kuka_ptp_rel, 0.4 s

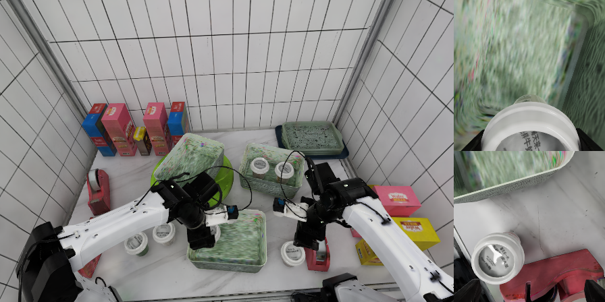R joints 11 64 55 -72 -13 -55, 180 -231 139, 9 25 -96, 92 -38 -1, 92. L joints -50 90 70 -57 9 32, 191 39 121, 1 -27 -96, -99 -12 3, 72. Camera -94 -15 818, 66 -2 -75, -6 -100 -2

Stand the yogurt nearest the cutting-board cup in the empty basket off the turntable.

R: PTP_REL {A1 3.40, A2 -4.57, A3 -2.83, A4 -1.51, A5 0.81, A6 2.90}
R: GRIP(92.2)
L: PTP_REL {A1 -0.02, A2 0.82, A3 -3.32, A4 4.18, A5 -0.22, A6 0.13}
L: GRIP(61.3)
